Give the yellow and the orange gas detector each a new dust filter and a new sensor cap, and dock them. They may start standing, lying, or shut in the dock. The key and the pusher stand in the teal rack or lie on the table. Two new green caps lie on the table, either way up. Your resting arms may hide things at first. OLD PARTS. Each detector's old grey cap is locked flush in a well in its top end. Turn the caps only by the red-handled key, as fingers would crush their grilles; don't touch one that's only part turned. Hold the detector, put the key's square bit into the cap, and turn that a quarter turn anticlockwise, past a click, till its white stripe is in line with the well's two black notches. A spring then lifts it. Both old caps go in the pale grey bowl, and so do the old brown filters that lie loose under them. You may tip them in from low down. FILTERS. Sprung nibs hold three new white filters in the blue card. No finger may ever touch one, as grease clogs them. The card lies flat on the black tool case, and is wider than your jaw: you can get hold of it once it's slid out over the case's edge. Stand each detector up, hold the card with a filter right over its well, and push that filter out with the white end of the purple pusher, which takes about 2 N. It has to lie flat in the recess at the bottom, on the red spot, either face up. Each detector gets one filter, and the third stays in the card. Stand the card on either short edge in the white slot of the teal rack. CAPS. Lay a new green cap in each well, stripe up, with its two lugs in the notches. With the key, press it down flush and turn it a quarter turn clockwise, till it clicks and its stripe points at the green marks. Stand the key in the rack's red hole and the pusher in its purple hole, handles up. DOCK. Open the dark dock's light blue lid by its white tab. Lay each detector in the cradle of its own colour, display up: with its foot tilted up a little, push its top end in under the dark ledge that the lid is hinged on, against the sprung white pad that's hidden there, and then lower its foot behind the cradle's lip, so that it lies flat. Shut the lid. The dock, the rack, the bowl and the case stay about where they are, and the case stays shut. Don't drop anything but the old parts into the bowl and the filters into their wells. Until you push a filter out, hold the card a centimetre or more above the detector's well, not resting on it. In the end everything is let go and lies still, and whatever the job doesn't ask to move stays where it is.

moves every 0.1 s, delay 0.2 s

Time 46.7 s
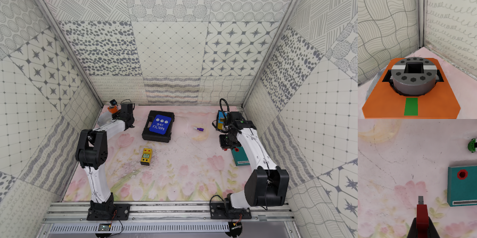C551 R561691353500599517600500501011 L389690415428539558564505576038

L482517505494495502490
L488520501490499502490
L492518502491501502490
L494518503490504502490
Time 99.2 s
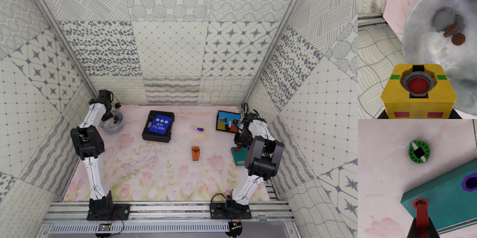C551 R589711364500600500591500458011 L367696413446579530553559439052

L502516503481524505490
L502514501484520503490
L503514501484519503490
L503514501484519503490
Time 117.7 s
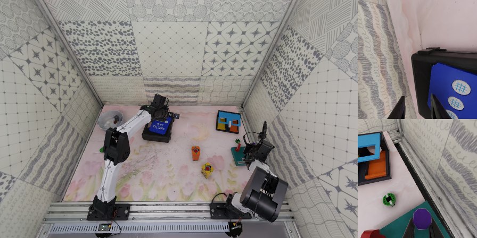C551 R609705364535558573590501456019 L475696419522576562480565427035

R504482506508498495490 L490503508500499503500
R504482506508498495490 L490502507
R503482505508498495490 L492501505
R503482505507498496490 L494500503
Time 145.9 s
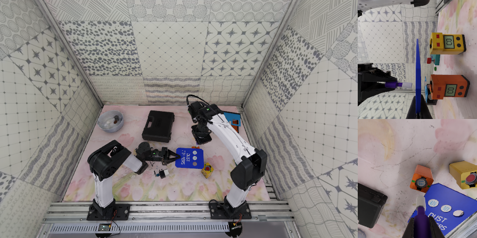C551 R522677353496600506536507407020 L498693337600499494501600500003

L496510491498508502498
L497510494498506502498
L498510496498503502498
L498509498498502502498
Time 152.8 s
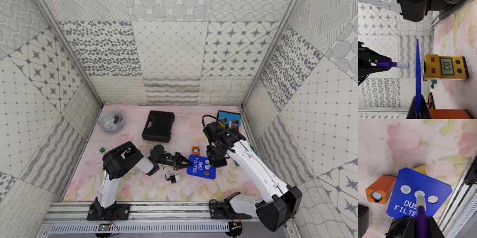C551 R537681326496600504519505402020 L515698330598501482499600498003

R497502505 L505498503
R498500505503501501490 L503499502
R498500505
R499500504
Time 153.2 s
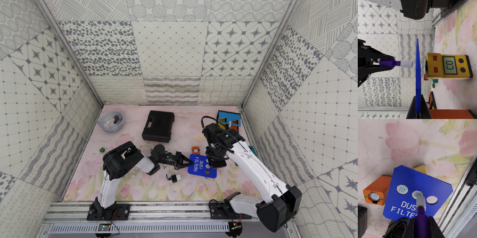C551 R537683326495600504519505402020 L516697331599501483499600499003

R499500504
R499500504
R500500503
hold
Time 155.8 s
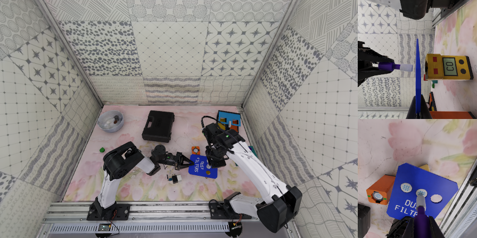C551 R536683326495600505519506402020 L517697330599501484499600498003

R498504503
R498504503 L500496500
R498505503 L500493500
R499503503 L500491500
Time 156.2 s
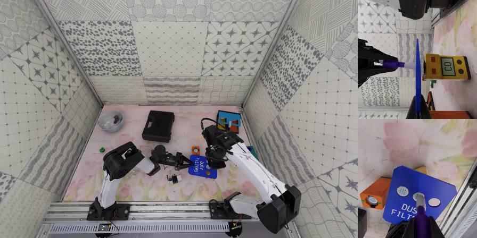C551 R537686326496600504519505402020 L516698330599502484498600497003

R499501502 L500489500
R499499502 L500491500
R498498502 L500494500
R499498502 L500497500
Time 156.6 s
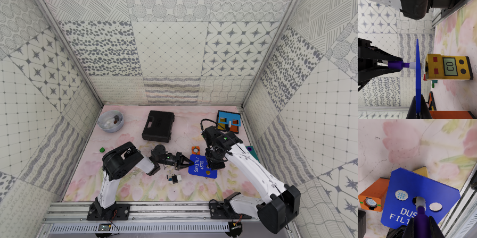C551 R537687326496600505519505402020 L516696330599501484499600498003

R499498502
R499498502 L500498500
R499498501
hold
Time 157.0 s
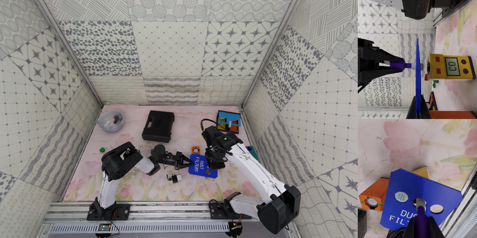C551 R537687326495600505519506402020 L516695330599501484499600498003

hold
hold
hold
hold
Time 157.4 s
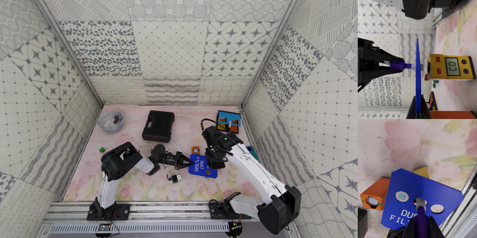C551 R537687326495600506519507402020 L516695330599501484499600498003

R499494500
R499488500
R500476500
R500466499
R501475498
R502489495496500498490
R503502492494500497490
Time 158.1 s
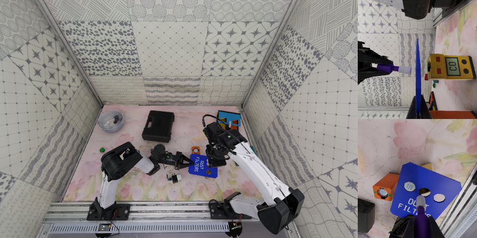C551 R536679328493599510518512402020 L516695330599501484499600498003

R502504494495500497490
R501503497496500498490 L495499502
R501503498497500498490 L489498503
R500502498 L479497504
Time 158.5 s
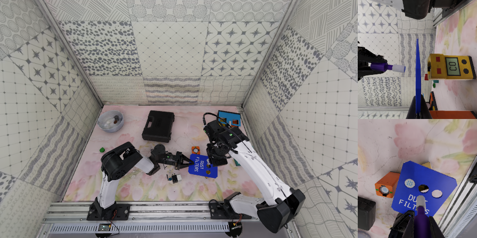C551 R536677327494599509518510402020 L516695330599501484499600498003

L469498505
L475500502
L477500499
L479499497500503499498
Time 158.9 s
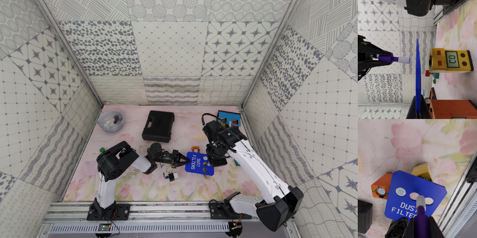C551 R536678326495600506519507402020 L511694333599501486499600498003

L477500497500503499498
L482499498
L485499497
L487499496500503500498
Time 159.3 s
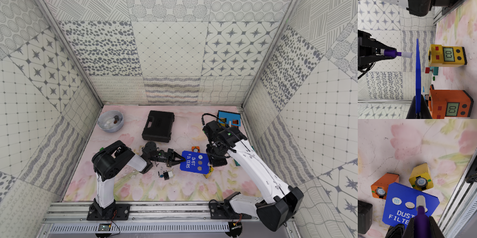C551 R536678326495600506519507402020 L505693334599501486499600498003

L487500497
L487501498
L488503497
L488504496
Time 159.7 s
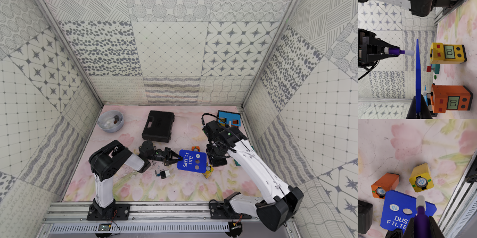C551 R536678326495600506519507402020 L501692335599500486500600499003

L488503497
L491503496
L494504496
L496505495
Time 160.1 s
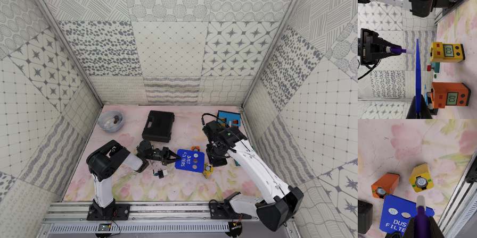C551 R536678326495600506519507402020 L499691335599500485500600499003

L496505495
L496505496
L496505496
L497504497
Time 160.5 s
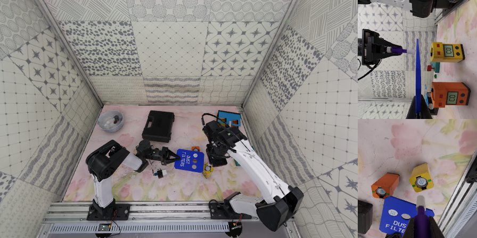C551 R536678326495600506519507402020 L498691335599500485500600498003

L498503498
hold
hold
hold
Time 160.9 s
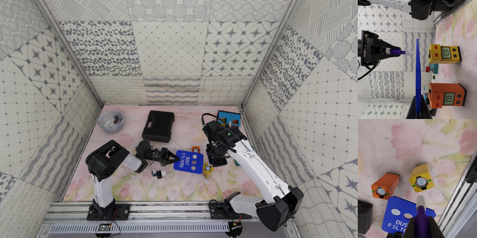C551 R536678326495600506519507402020 L497692334599500484499600497003

hold
hold
hold
R507501504500497500490
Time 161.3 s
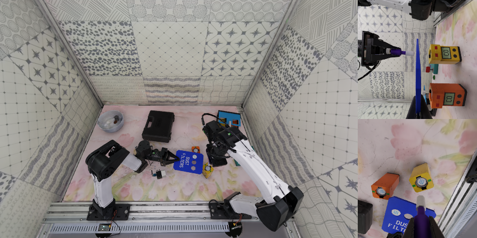C551 R536678326495600506519507402020 L497692334599500484500600498003

R514502508500495500490
R525504513499490500490 L503499507500499499498
R532506517499486500490 L506498513500497498498
R534507518499482500490 L511495524500494497498
R532507518499479500490 L516493534499492496498
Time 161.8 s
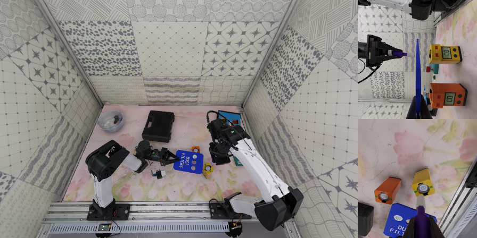C551 R542678329497600506520507402020 L497692334599500484500600498003

R531506518499478501490 L518491540499490496498
R531505519500477501490 L519490543498488495498
R532503521501477502490 L518491543498488495498
R532502521501477502490 L518492543497488495498
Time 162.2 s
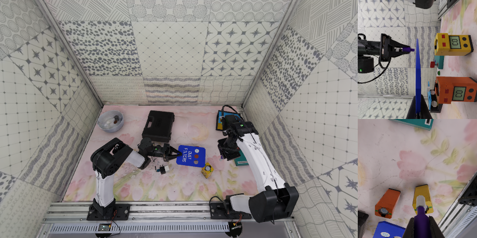C551 R554680335499600503532503405020 L501690342599496488504600500003

R532502521501478502490 L518492543497488495498
R532502521501478502490 L518492544497487495498
R533502521501478502490 L518492544497487495498
R533502522501478502490 L518492544497487495498
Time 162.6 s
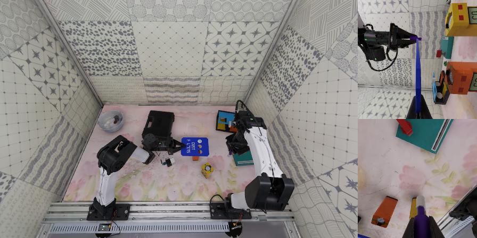C551 R566681341499600502547502412020 L506687353600491497509600501003

R533503522501478501490 L519493544496487495498
R533503521501479501490 L519495543495487496498
R534505520502479501490 L519497544495487496498
R536507520502480501490 L519498544495488496498
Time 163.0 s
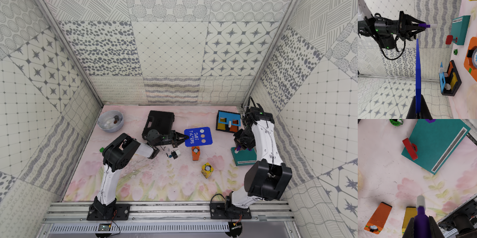C551 R578682348499600500561501421020 L511683365599485507515599504003

R535511520501480501490 L514501533495490497498
R534514521501481500490 L509504521494493499498
R533518520501481500490 L505506510494496500498
R533520519501482500490 L505506507495497500498
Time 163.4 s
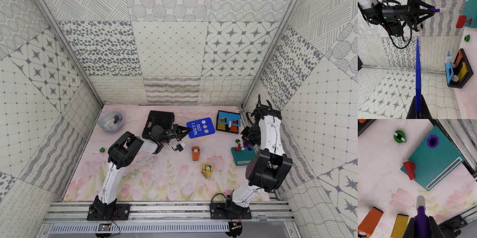C551 R589684354499600500573501432020 L515681375597481516518598506003

R534523518502483499490 L505505506496497500498
R533525518502484499490 L505505506496497500498
R523518513502488499490 L505504505497498500498
R521516513502490500490 L504503503
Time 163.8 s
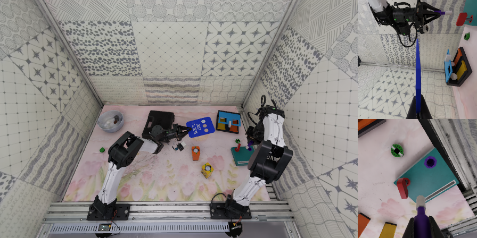C551 R599691359499600498583500444020 L515681376597481518518598504003

R519514513503491500490 L502502502
R519515512503491500490
R516514509502493500490
R511513507501495500490
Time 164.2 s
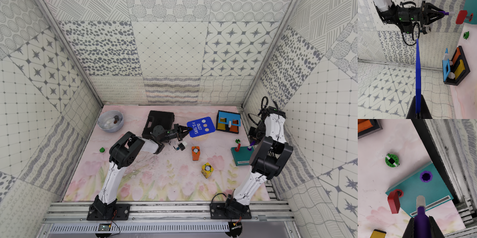C551 R605696362500600499588499452020 L516682377596482520518598502003

R508512506502496500490
R507512504502497500490
R506513503
R504516500
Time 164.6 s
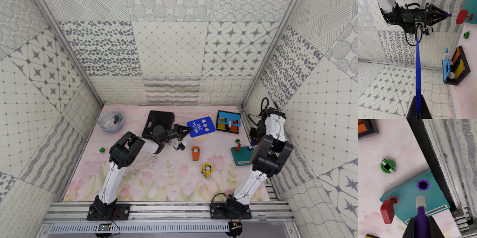C551 R608699364501600499590499456020 L516682378596482520518598502003

R503518499
R503518498
R503515498
R503512498
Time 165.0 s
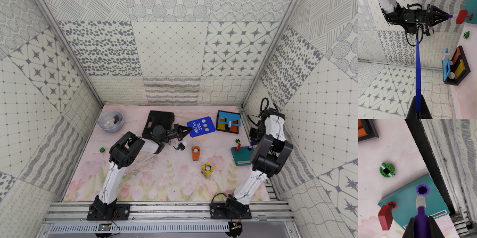C551 R609701365502600501590498457020 L516682378596482520518598502003

R502510498
R501509497
R501509497499499503490
R501509496499499503490
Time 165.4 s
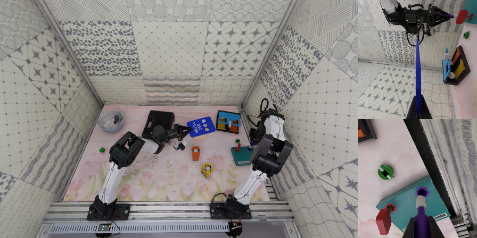C551 R609703366502600501590498457020 L516682378596482520518598502003

R500508497
R499505498
R498501501
R498500502
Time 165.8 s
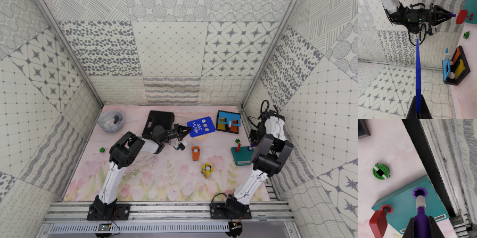C551 R610705364501600499591498458020 L516682378596482520518598502003

R498500501
hold
hold
hold
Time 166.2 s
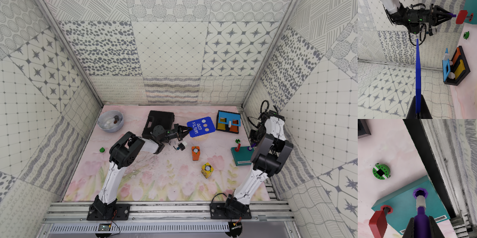C551 R610705365501600500591499458020 L516682378596482520518598502003

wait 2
R501502501
R503506502
R503506502
R502505501
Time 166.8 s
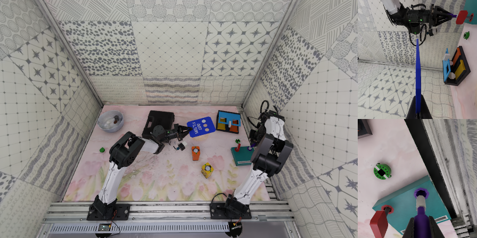C551 R610705365500600500591500458020 L516682377596482520518598502003

R501503500
hold
hold
R501502500
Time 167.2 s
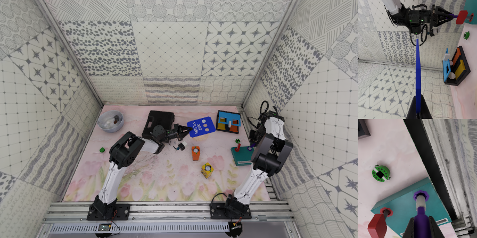C551 R610706365500600500591500458020 L516682377596482520518598502003

R501503500
R501504500
R501506500
R501508500
R500508500
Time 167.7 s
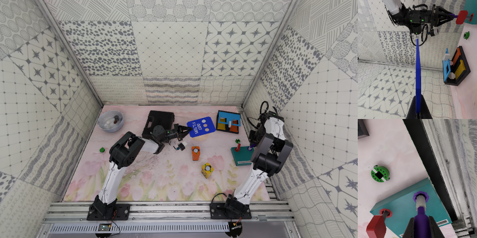C551 R610707365500600500591500458020 L516682377596482520518598502003

R500508500
R500509500
R500510500
R500508499
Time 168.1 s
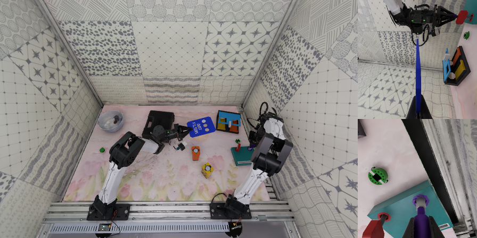C551 R610709365500600500591500458020 L516682377596482520518598502003

R500505500
R500502500
hold
hold
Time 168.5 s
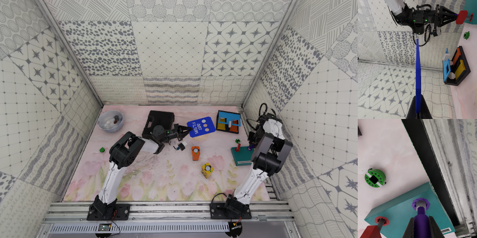C551 R610711365500600500591500458020 L516682377596482520518598502003

R500502499
R500503499
R500503500500500500523
R500503499499500500523
R500502499499500500517
R500501500
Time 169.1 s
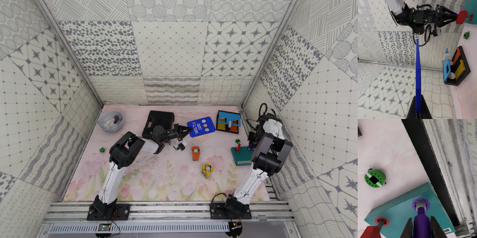C551 R610712365500600500591500458032 L516682377596482520518598502003

hold
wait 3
R500486500
R500473500
R492454500504502503500
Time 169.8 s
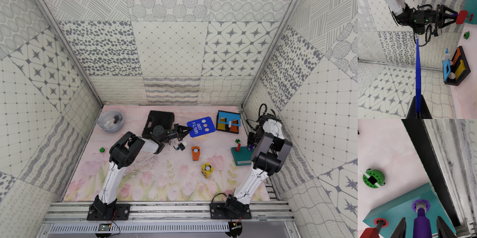C551 R610712365500600500591500458041 L516682377596482520518598502003

R484441498507505506500
R472441496509506512500
R464439496512507516500
R459447500513505519500
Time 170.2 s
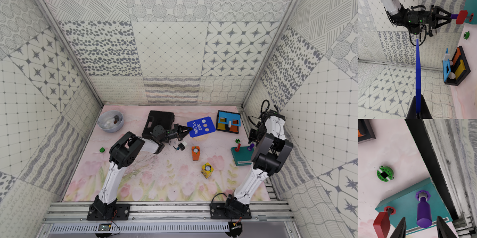C551 R609703366497600502590503457041 L516682377596482520518598502003

R457456503512503522500
R456466508511500524496
R454470513512498525500
R453473516512496526500
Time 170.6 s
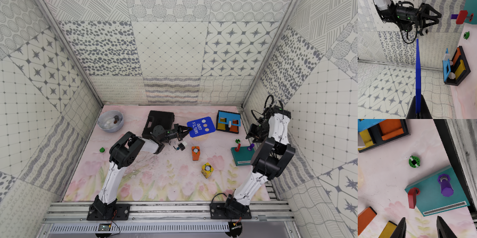C551 R599691366480597511587523455041 L516682377596482520518598502003

R452476519513495526500
R451478521514493526500
R451481522514493527500
R452481521515493527500
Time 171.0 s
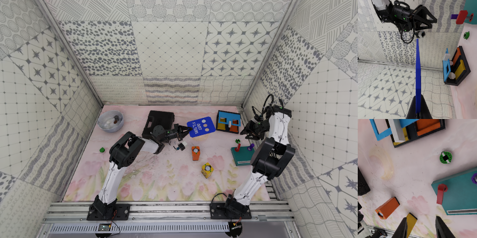C551 R588685370459589520580546460038 L516682377596482520518598502003

R452480519515494528500
R452478517515494527500
R454475516516494527500
R456471514517495527500
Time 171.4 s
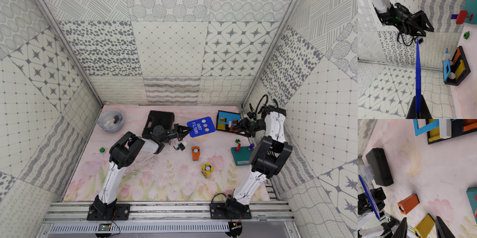C551 R575682375438574526568567471038 L516682377596482520518598502003

R457469511518496527500
R458465507518496527500
R459458504520496527500
R461449500522497527500
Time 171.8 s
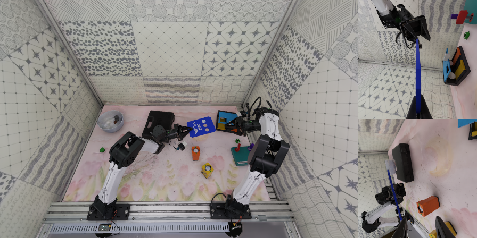C551 R563679378421554529551584480038 L516682377596482520518598502003

R462445497523497527500
R473453497519498520500
R483463499514499513500
R492473500510500508500
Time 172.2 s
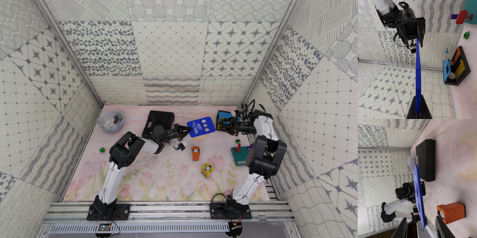C551 R552671378410531532530595493038 L516682377596482520518598502003

R495479498507500505500
R495480497506499504500
R495481496505499504500
R495483496505499503500
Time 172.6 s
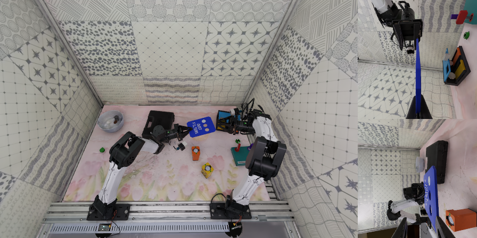C551 R550668379409523533524597499038 L516682377596482520518598502003

R496487497504499501500
R497492498
R499497500
hold
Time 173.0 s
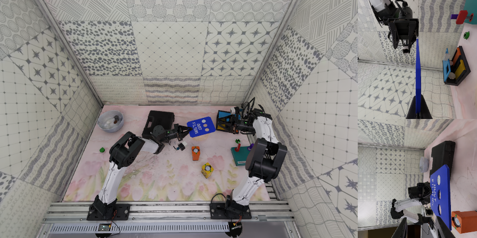C551 R549664378408519534521598503038 L516682377596482520518598502003

R501501501
R501503501
R501503501
R501503501
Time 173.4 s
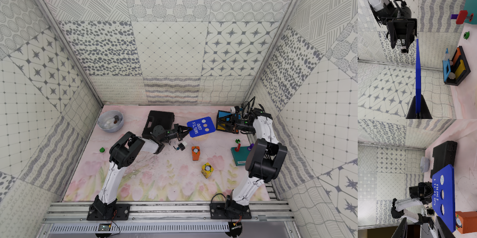C551 R549662378408519534521598504038 L516682377596482520518598502003

R501504501
R501504501
R501504501
R501504501
R502509502
R503514502
R504523502498500501500
R506530501
